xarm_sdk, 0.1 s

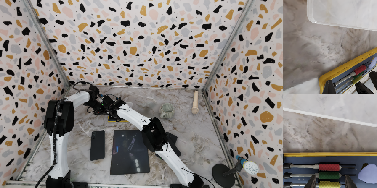R 420 94 38, 44 2 -90, 3 -100 -1, 40. L 447 172 25, 4 -56 -83, 4 -83 56, 0. Camera -99 -40 831, 68 -1 -74, 1 -100 3
right.set_servo_cartesian([420.2, 93.6, 37.9, -179.7, -26.1, 1.6])
right.set_gripper_position(328)
left.set_servo_cartesian([447.0, 172.2, 24.6, 146.2, -0.9, 3.2])
left.set_gripper_position(0)

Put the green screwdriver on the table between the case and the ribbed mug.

right.set_servo_cartesian([420.0, 94.1, 34.0, -179.6, -26.1, 1.8])
right.set_gripper_position(324)
left.set_servo_cartesian([444.0, 175.8, 16.4, 148.3, -0.5, 3.6])
